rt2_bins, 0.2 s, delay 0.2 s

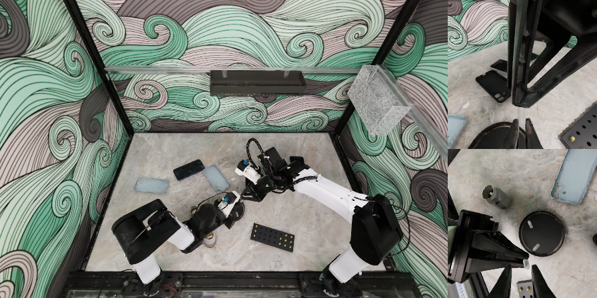R 271 -16 157, 4 63 -77, 76 -52 -38, 22. L 258 2 114, 63 -75 -23, -77 -64 -1, 9. Camera -135 62 908, 64 0 -77, 0 -100 0

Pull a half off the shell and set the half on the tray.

0 128 128 128 128 128 128 195 128 128 128 128 128 128 235
